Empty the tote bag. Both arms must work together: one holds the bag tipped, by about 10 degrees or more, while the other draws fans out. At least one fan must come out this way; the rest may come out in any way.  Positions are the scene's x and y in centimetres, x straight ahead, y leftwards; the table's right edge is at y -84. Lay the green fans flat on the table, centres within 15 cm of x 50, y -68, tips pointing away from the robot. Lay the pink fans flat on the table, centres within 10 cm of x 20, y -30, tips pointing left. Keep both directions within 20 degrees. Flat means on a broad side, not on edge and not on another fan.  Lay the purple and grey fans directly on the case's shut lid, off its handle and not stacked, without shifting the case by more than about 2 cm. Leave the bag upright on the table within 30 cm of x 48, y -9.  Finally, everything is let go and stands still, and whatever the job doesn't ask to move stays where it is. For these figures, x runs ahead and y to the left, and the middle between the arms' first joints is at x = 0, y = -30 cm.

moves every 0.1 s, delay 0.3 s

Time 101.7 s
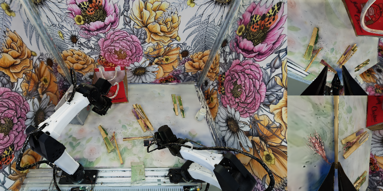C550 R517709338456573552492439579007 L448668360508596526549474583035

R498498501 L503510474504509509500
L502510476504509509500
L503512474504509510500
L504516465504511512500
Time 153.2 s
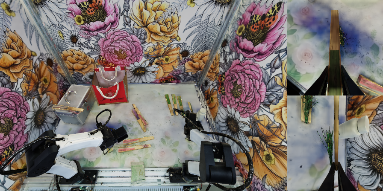C550 R592707355556569546577436502007 L442707332470587539581502558029

L501489501
L501491501
L501491501
L502491502
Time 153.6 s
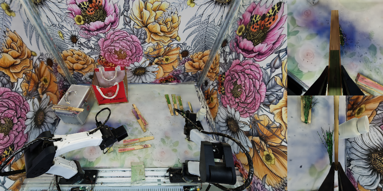C550 R592707355556569546577436502007 L442705332469587539581502558029

L502491502
L502492502
L501495501
hold
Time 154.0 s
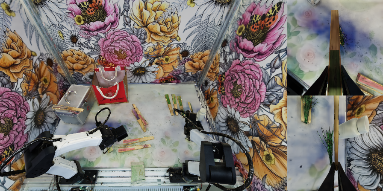C550 R592707355556569546577436502007 L442704332469587539581502558029

hold
hold
hold
hold
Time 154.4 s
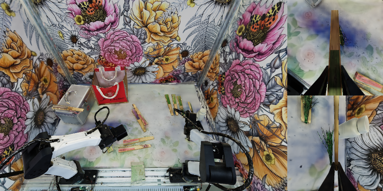C550 R592707355556569546577436502007 L442703332470587540581501559029

R500513500 L513495505500508500500
R500525500 L526490509500516500500
R499527501 L537488513500523500500
R500522503 L542491514499527501500
R500507508504500500500 L545498514499529501500
R500500509505500500500 L547502514499530501500
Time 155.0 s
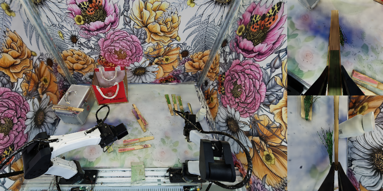C550 R592711353556570545577436504007 L446700334474587542585500553029

R499498507503500500514 L551505514499531500500
R498498504501500500511 L554506514498532499500
R497498502500500500524 L556507515498532498500
R497497502500501500517 L557506515499532497500
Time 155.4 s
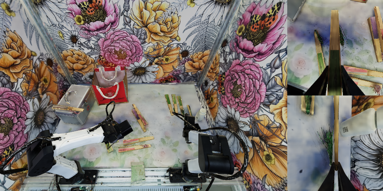C550 R592714354556569546577436503009 L457697339484586548596502529029

R498497502500501500510 L558506514499532497500
R498496502 L559505514499532497500
R499490503 L560505515499532496500
R499483503 L560505515499532496500
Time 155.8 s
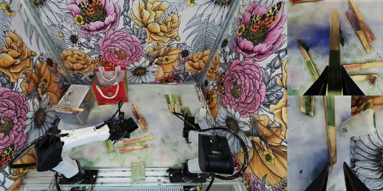C550 R591714354556569546577436502035 L469698343496587549600504501029

R499478504 L559504514499532496500
R499477504 L558504514499532496500
R499474502499500508500 L558504515499532495500
R498472500498500516500 L558504514499532495500
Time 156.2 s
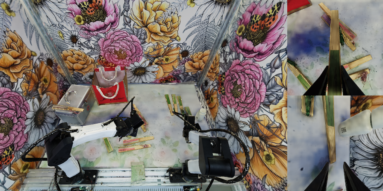C550 R591712354556569546577436502035 L484699348509588547596505472029

R494473501497496523500 L558505514499532495500
R490480499494491526500 L558505513499533495500
R482493497491485527508 L558505512499533495500
R478499496489480526508 L557505511499533495500
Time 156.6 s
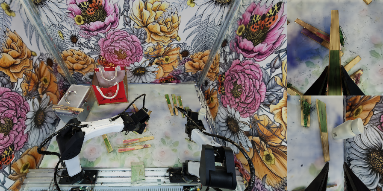C550 R593702355552570548581441499035 L498699352522589541584504447029

R475499498490477526510 L554508509499533496500
R475498500491476525506 L551512507498533497500
R474499501492475525508 L546521505497532497500
R473499500492475526505 L544528504497532498500
